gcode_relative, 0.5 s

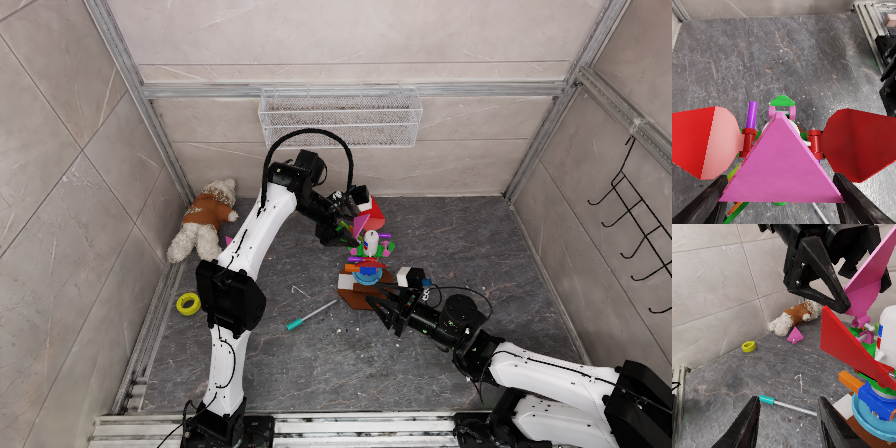R 237 -26 225, 56 83 -6, 80 -56 -20, 42. L 387 19 263, -4 -75 -66, -100 6 0, 75. Camera -122 67 897, 64 -1 -77, -1 -100 0

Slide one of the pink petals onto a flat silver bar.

T1 G91 G1 X0.5 Y0.2 Z-1.0 A0.0 B0.0 C-0.5 S42.7
T2 G91 G1 X0.4 Y-0.3 Z-0.6 A0.0 B0.0 C0.0 S60.6
